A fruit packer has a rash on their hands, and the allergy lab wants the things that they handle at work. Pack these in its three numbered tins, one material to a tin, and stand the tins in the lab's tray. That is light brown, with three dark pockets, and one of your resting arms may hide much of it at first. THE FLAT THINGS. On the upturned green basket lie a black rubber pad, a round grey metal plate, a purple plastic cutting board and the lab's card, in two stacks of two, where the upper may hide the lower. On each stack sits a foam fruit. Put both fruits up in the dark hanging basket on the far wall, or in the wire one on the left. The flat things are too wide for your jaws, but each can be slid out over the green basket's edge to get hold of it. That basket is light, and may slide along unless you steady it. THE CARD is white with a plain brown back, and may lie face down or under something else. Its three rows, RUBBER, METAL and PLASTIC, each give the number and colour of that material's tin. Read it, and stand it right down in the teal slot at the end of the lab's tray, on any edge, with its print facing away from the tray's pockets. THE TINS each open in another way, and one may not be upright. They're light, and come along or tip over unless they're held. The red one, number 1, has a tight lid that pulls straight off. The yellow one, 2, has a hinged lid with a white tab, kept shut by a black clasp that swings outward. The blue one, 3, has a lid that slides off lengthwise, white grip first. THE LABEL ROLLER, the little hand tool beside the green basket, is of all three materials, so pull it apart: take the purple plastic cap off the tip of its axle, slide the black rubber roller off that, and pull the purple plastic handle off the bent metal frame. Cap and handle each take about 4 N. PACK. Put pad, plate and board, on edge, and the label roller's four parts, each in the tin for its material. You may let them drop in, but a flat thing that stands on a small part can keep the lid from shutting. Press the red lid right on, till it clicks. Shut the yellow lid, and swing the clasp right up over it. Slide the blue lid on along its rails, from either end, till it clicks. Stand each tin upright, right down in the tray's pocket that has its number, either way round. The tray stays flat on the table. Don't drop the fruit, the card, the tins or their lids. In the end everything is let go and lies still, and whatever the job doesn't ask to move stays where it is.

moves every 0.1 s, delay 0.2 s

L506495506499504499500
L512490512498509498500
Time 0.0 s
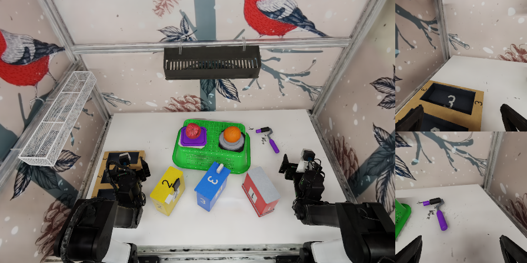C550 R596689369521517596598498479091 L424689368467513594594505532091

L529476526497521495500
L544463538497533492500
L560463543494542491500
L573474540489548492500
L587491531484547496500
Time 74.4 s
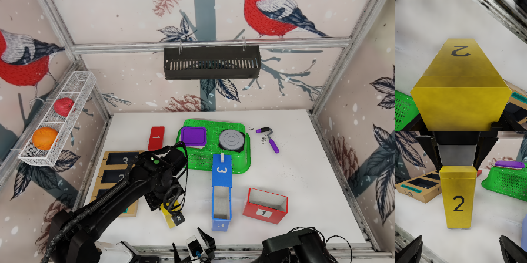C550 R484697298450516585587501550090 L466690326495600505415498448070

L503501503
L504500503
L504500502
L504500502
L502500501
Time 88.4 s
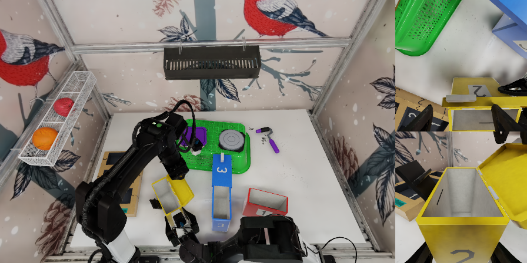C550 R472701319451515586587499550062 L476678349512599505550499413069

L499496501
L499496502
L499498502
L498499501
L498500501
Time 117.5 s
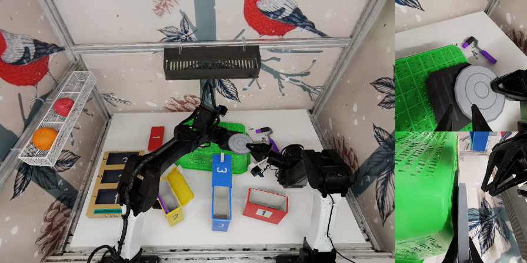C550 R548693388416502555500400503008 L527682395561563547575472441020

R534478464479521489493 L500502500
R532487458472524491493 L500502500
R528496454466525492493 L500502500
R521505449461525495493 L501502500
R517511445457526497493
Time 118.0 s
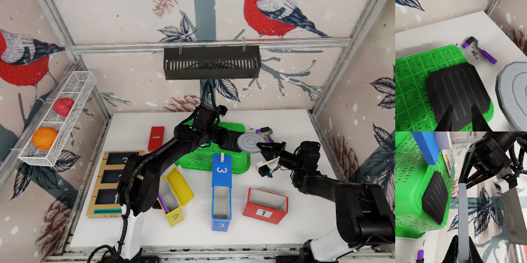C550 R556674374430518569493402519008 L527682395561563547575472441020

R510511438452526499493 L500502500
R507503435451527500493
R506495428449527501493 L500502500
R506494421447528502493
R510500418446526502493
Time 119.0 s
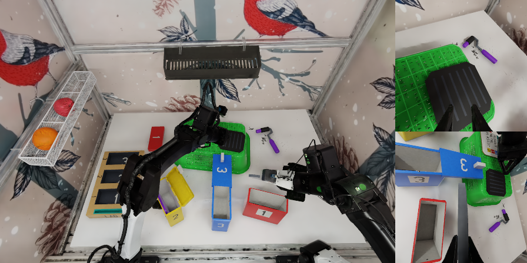C550 R557662327456579542523465591008 L527683395561564547575472441020

R503510476483503503493
R501503486491502503493
R499499492496501503493
R499498495498501502493
R499498496
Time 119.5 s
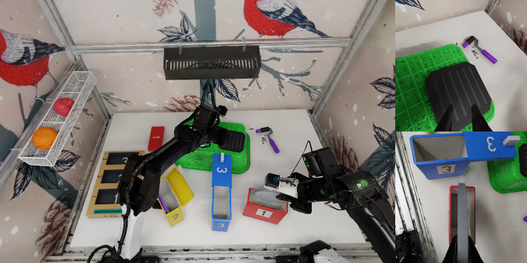C550 R558667319458587526527485595008 L527683395561564547575472441020

R499498497
R499498497
R499498498
R500498499
hold
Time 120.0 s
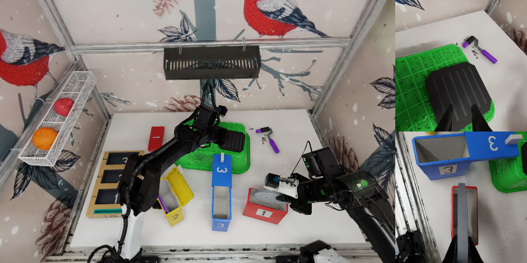C550 R558666318457587526528486595008 L527683395561564547575472441020

hold
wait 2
R502502501
R503506501500499499493
R503511502
R501515501
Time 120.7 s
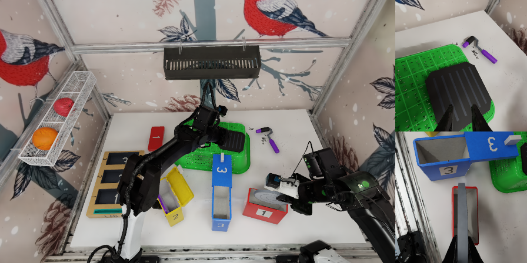C550 R559666318457586526530486594008 L527683395561564547575472441020

R500521501
R500522502
R500523504
R500523505
R500527506
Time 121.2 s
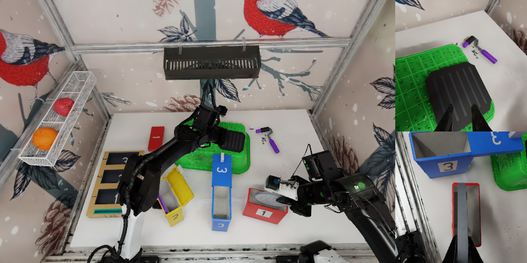C550 R559671318457587525530487595008 L527683395561564547575472441020

R499530506
R499529506
R499526506
R499517506502498500515
R499511505502498500515
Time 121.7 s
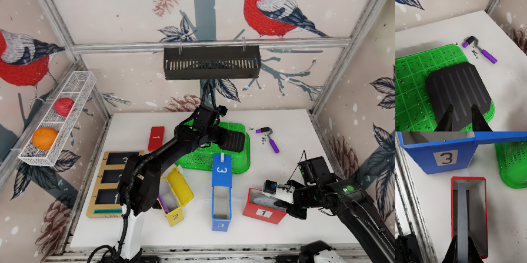C550 R560681319457587524530488595008 L527683395561564547575472441020

R499507503502498500513
R500508500
R501509498
R501510497
R501509497
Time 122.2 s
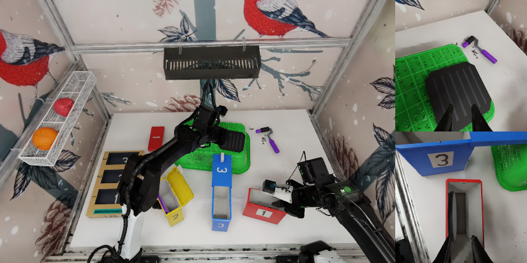C550 R559681321456586527529485594022 L527683395561564547575472441020

R501506498
R502496499
R504488498
R505482498
R505478498
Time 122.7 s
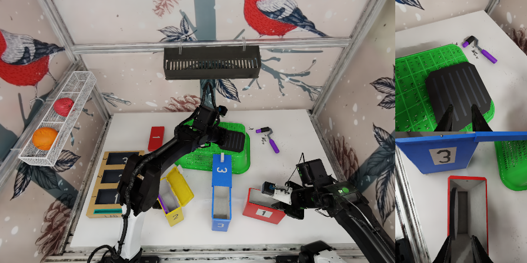C550 R560683320457586525528486595022 L527683395561564547575472441020

R503484497
R502491496
R501495496
R500495498
R500494499
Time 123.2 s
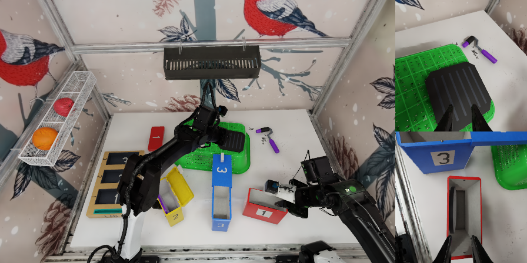C550 R561679320457586527528485595022 L527683395561564547575472441020

R500494499
R500495500
R500497500
hold
hold
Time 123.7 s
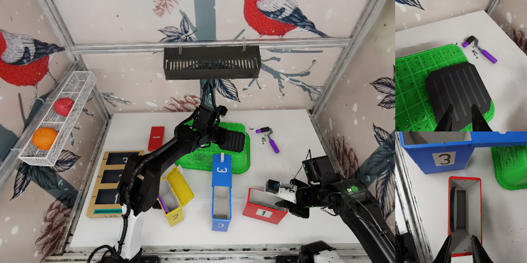C550 R561677319457586526528485595022 L527683395561564547575472441020

hold
hold
R499492505497503505500 L498498505501499501507
R499484510494507510500 L496497510502497502507
R498487527486514521500 L493504520503495504518
R495495538479518531500 L490514528504493506514
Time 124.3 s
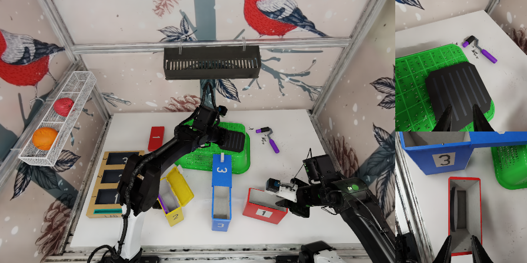C550 R561676320456586526531487594022 L527683395561564547575472441025

R493508549473522540500 L489526528503493507508
R488513556473525546500 L490531524503493507500
R486514563475527548500 L494524517504495505500
R485514565475529549500 L499515514505497503500
R487516561476527546500 L500510510505499502500
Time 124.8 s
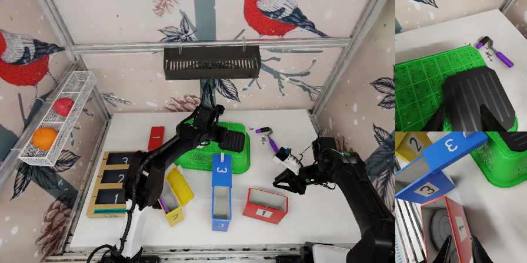C550 R563679339431570518554532578022 L524690402554567552581476446041

R489515558477525543500 L500513508504499501500
R491509550482521536500 L500515505503500502500
R493505544485518531500 L499518504503500502500
R494502538488515526500 L498517503
R493501534489513523500 L498515502
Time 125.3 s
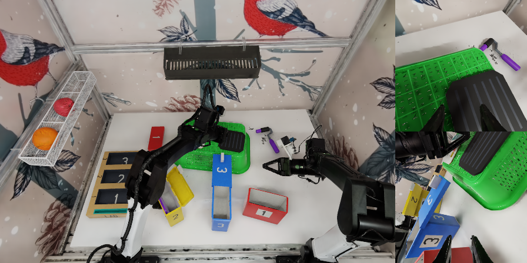C550 R560689362411534531545581539022 L524692405553565554581478446041

R493502533490511521500 L498512502
R493501532491511520500 L498510502
R490501532492511520500 L498511502
R489500531492512520500 L498511501
R488499532493513519500 L498510501
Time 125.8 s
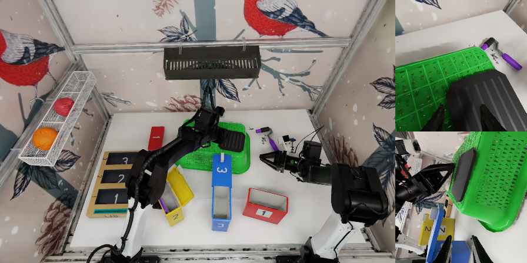C550 R559695375411517542526595517022 L524693405553564555581478446041

R489496532493514518500 L499507500
R489492530495514516500 L500503501
R489489529498513514500
R488487525500511511500
R488489522500510509500
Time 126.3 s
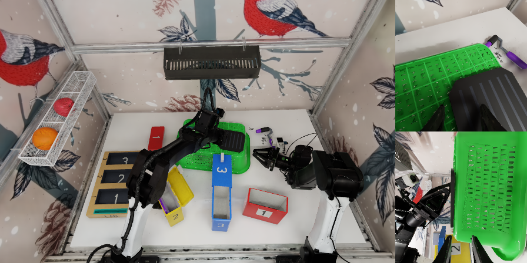C550 R555699384413507549509600500022 L524695405552565556582480446041

R492491515501508506500
R496494510502506504500
R499496506502505502500
R500498504502504501500
R499498503502504501500
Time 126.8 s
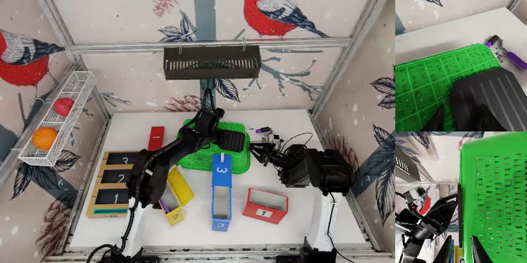C550 R552697389416502555501600498022 L524696405552565556582481446041

R499498503502504501500
R499499502502503501500
hold
hold
hold
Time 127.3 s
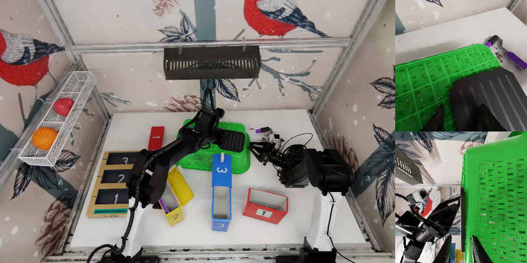C550 R552696390418500557500600500022 L524696405552565556582481446041

R499501498
R499502498
R499503498
R500502498
R500502498
hold
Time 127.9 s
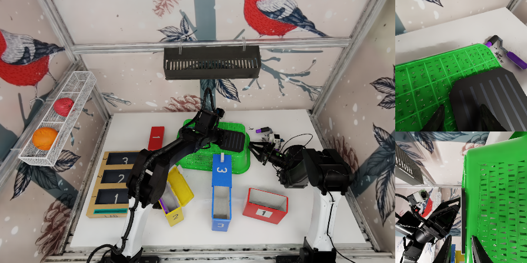C550 R552696391418499558500600500022 L524696405552565556582481446041

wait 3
R496500499 L504500497
R493500498500498500500 L507500494499501500500
R490500497500497500500 L511500491499502500500
R490500497 L513500490499503500500
R494500498 L516500487499504500500
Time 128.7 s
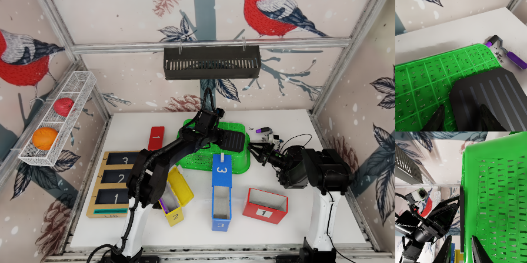C550 R550696390418500557499600500022 L524696405552565556582481446041

R497500499 L517500486499504500500
L518500485499504500500
L522500483499505499500
R498500500 L524500480498506499500
L523500481498507499500
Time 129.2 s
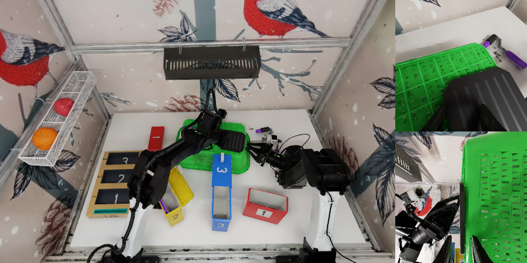C550 R549696389417500556499600500022 L526696404551565556582482445041

L517500485498505499500
L513500488498505498500
L512500489498504498500
L512500489498504498500
L512500489498504498500
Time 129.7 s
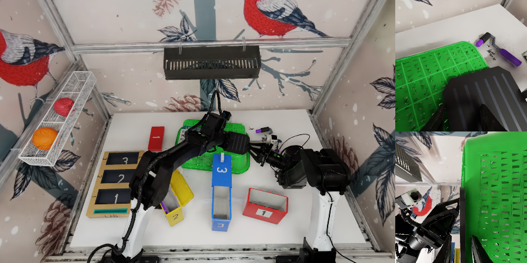C550 R549696389417500556499600500022 L530696401553565555581483443041

L511500489498504498500
L511500490498504498500
L508500492498503499500
L503501496
L498501500
L497501501
L497501501
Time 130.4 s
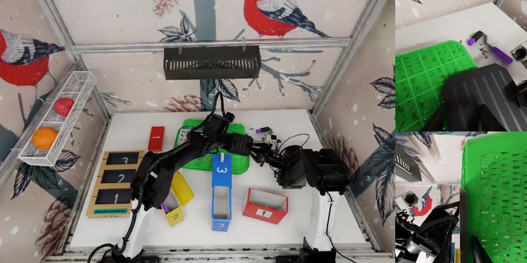C550 R548696389417500556499600500022 L533696398556565552578481440041

L497500501
L497500501
L497500501
L497501500
L498501500
L498501500
L498500501
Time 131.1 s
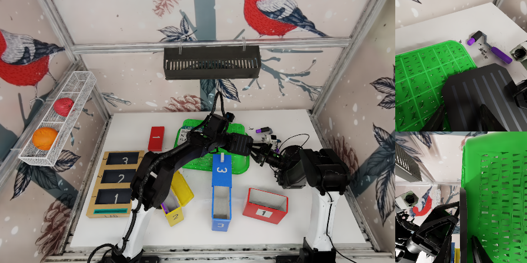C550 R548696389417500556499600500022 L533696398556565552578480440041

L497496501
L497491500
R501500500500500500479 L498487500
R501500500500500500479 L499483501
R501500501500500500492 L499483502
L499483504503499499500
L494476503504499498500
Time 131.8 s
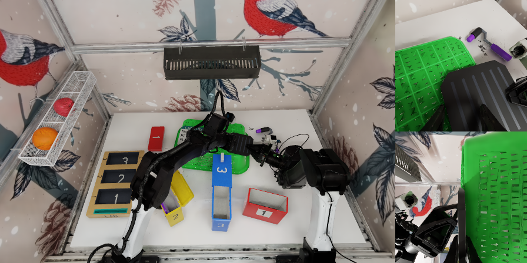C550 R548696389417500556499600499006 L533696397555567549578480441041

L488469500505499498500
L486464497505500498500
L482459497505499498500
L487460502507499497500
L491464505508499497500
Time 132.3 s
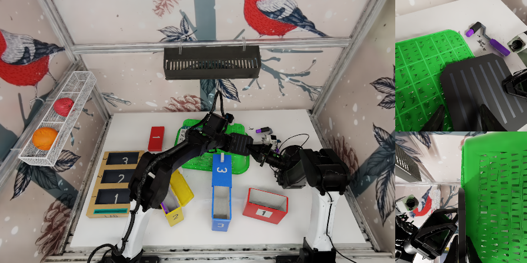C550 R548696389417500556499600499006 L530694394555570546578478441041

L495471506508499497500
L497475506508499498500
L497475507508499498500
L497473508509499498500
L497474508509499498500
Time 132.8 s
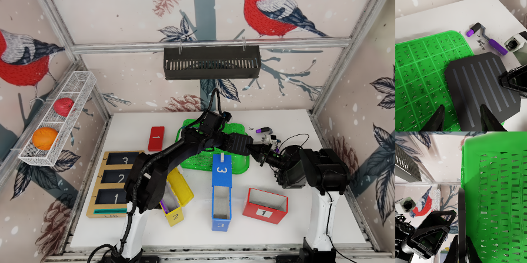C550 R548696389417500556499600499006 L528692393555570546578477441041

L498478508508499498500
L499487507506499499500
L500497505
L500503502
L500505501
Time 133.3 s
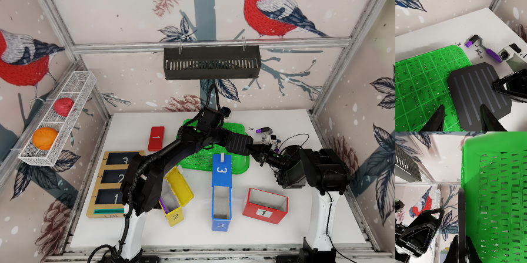C550 R548696389417500556499600499006 L528684395556565552578480440041

L500505500
L501505499
L501505499
L501505499
L501504500
L500504500
L500504500
L500504500
R500489499 L499493498
R500478499501500499495 L497482496
R501456492503502496495 L489464485
R501434485506505493495 L481443475
R500425471507507487495 L475430467
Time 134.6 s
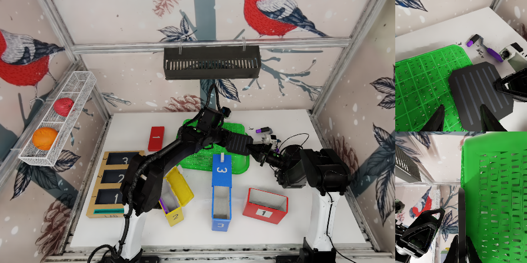C550 R548694389417502555500600497006 L527685394555567550578481440041

R497433462505509483495 L472425463503500497500
R492459456497509480495 L475445468
R490483454490509478495 L480469474
R489502452484510474495 L487493483495500502500
R488510450482510471495 L492503488495501503500
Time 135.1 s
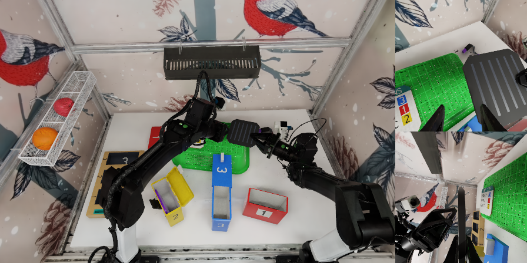C550 R545660375421506561516598511006 L519659385557561554578481440041

R485508446482509466495 L495502491496501502500
R486505442483509462495 L496498494
R486508436482507456495 L497496495
R490514433481507452495 L498495496
R495520434481504448495 L498494497
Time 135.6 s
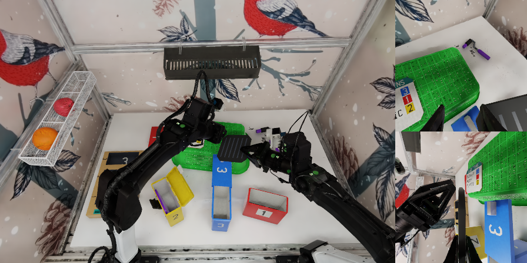C550 R530656353431544558549587493006 L517662383555566552578481441041

R501524438482502445495 L499492497
R510526450484501448495 L500492498
R517523459487499454495 L500491499
R525517470491499463495 L501491500
R525512477493498470495 L501492500
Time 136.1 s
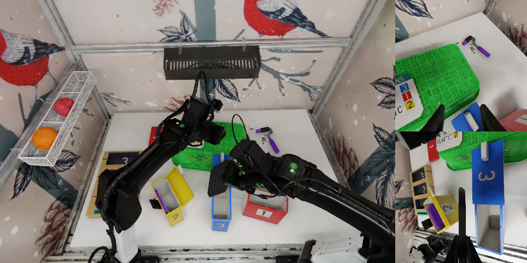C550 R516659329462585538589545488006 L517662382555567550578480440041

R523511484494497477495 L501494501
R519511487495496481495 L500497500
R517509492497497486495
R515503494499498491495
R512499497501498494495
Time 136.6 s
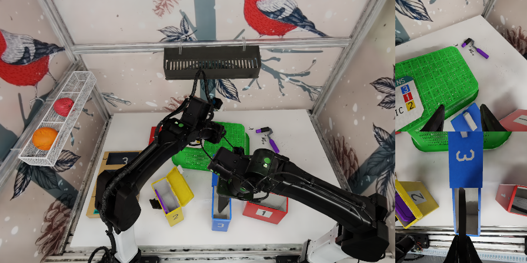C550 R519664323484595528598519489006 L517660382556566551578480440041

R511497498502499496495
R510496498502499496495
R510496498502499496495
R509496499502500497495
R506497500
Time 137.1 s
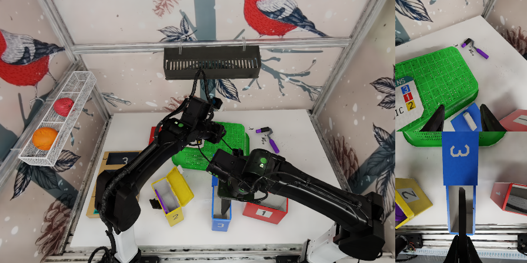C550 R520665322487596527598516490006 L517660382556565551578480440041

R504497500
R502497500
R501497500
R501497500
R500497500
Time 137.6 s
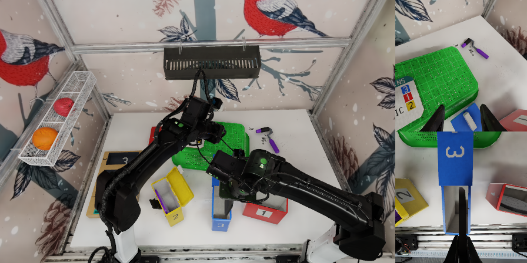C550 R521665322490596528599513491006 L517660382556565551578480440041

hold
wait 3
R499505500
R499509499500499500495
R498515499
R498521499
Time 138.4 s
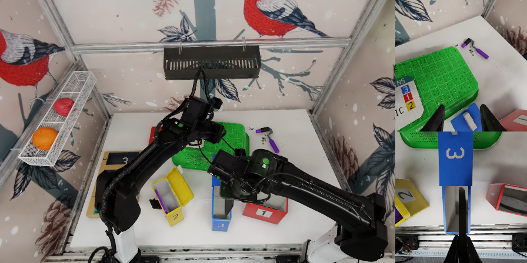C550 R522664322489595529598514491006 L517660382556565551578480440041

R496524500
R495524501
R493528501
R493531501
R492532501
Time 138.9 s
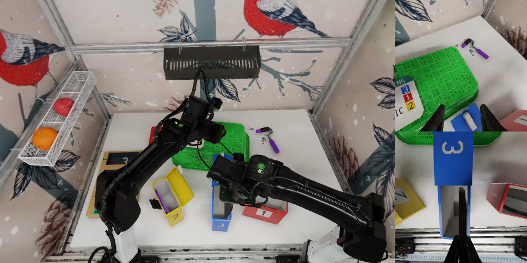C550 R521671322490595528599513491006 L517660382556565551578480440041

R492530501
R493520501500500502515
R494512501500500502515
R496506501500500502513
R499507500
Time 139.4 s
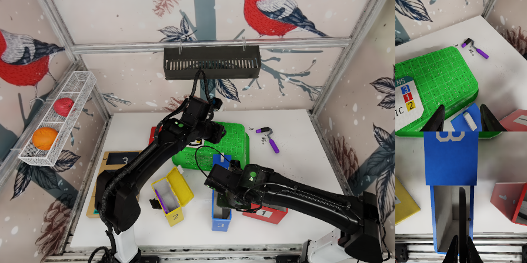C550 R520679322489595528599514492019 L517660382556565551578480440041

R501508499
R502508498
R502508498
R501505498
R501496498
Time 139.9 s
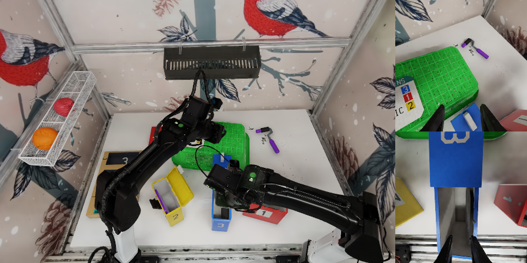C550 R519680322488595529599515492020 L517660382556565551578480440041

R501487497
R501482496
R500477496
R500483496
R502490496
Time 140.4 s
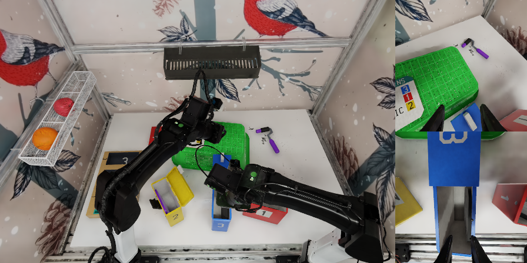C550 R519678322488595529599515492020 L517660382556565551578480440041

R502496497
R501496498
R500496498
R499495498
R499496499
